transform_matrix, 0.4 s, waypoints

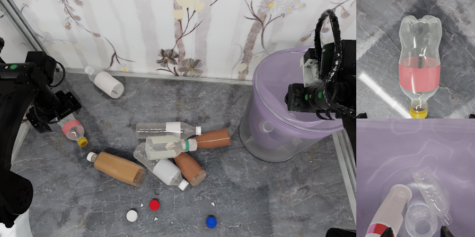R 524 -292 234, 52 1 -86, 4 -100 1, 43. L 464 391 122, 8 11 -99, 74 -67 -1, 86. Camera 149 -9 751, 49 5 -87, 9 -100 -1
right matrix: 0.854 0.039 0.518 0.524 0.040 -0.999 0.008 -0.292 0.518 0.014 -0.855 0.234; gripper: 0.043
left matrix: 0.670 0.738 0.083 0.464 0.730 -0.675 0.107 0.391 0.135 -0.011 -0.991 0.122; gripper: 0.086

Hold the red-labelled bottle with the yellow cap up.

right matrix: 0.690 0.062 0.721 0.515 0.043 -0.998 0.044 -0.275 0.723 0.001 -0.691 0.334
left matrix: 0.667 0.740 0.083 0.464 0.732 -0.673 0.110 0.391 0.137 -0.012 -0.990 0.122; gripper: 0.087
